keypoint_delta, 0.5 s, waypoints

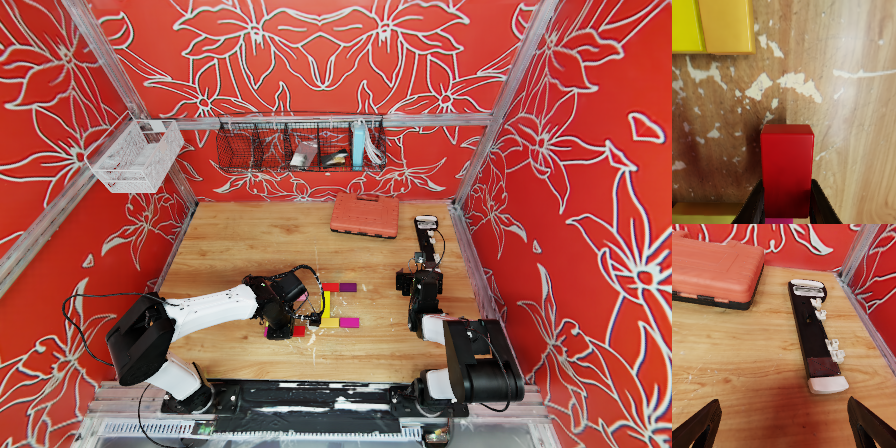R 249 813 470, 18 44 88, 98 -15 -12, 93. L -161 853 297, 14 99 -1, -1 -1 -100, 28. Camera 899, -2 77 64, 100 2 0

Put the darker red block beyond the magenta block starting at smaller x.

R500500500496500501505499499 L500518502503501516502500490
